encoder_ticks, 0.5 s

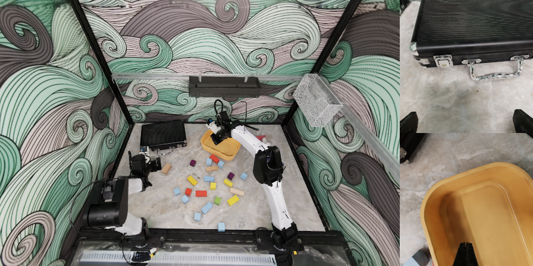R joints 26 137 123 -48 -8 -14, 509 -32 109, 38 33 -87, 66 -75 1, 0. L joints 7 88 25 30 3 -2, 377 335 78, 85 4 -53, 8 -100 5, 93. Camera -116 45 886, 66 1 -76, 2 -100 0
2343,3604,3447,1500,1957,1893,0,2125,3047,2330,2392,2080,2028,93

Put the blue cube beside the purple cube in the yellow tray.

2484,3516,3328,1444,2182,2379,47,2125,3047,2330,2392,2080,2028,93
